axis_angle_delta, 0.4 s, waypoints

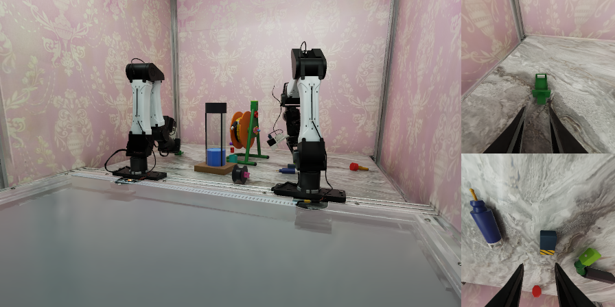R 313 -234 54, -1 -16 -99, 96 27 -5, 44. L 349 372 41, 87 26 -42, 27 -96 -2, 33. Camera -796 -343 273, 92 33 -19, 34 -94 0

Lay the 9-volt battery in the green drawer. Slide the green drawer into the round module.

right position: 1.0 1.2 -1.0; rotation: 0.73 -0.59 0.35 3.5; gripper: 4.4
left position: 0.9 -0.4 -0.9; rotation: -0.87 0.37 -0.32 1.6; gripper: 3.4
